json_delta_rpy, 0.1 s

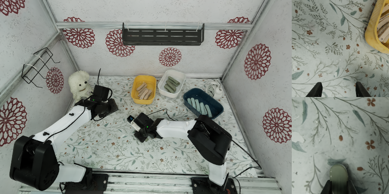R 256 67 14, 28 41 -87, 82 -58 -1, 22. L 346 216 136, 55 -13 -83, 33 -88 36, 46. Camera -102 6 792, 63 3 -77, 3 -100 -1

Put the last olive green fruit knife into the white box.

{"right": {"position": {"x": 2.8, "y": -3.2, "z": 12.7}, "rotation": {"roll": 0.2, "pitch": -0.1, "yaw": -0.1}, "grip": 0.00}}
